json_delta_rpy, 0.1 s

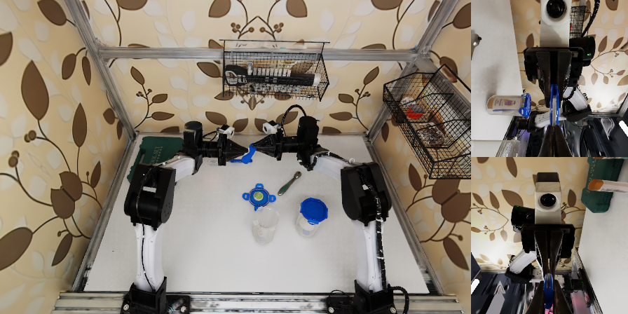R 461 1 229, -9 100 -1, -2 -1 -100, 8. L 439 42 229, -4 -100 -2, 2 -2 100, 2. Camera -134 67 885, 64 1 -77, 1 -100 0

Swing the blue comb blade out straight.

{"right": {"position": {"x": 5.0, "y": -1.7, "z": 2.7}, "rotation": {"roll": 0.1, "pitch": -0.5, "yaw": -3.8}, "grip": 0.00}, "left": {"position": {"x": 7.4, "y": 2.2, "z": 0.7}, "rotation": {"roll": -0.1, "pitch": -0.5, "yaw": 4.0}, "grip": 0.00}}
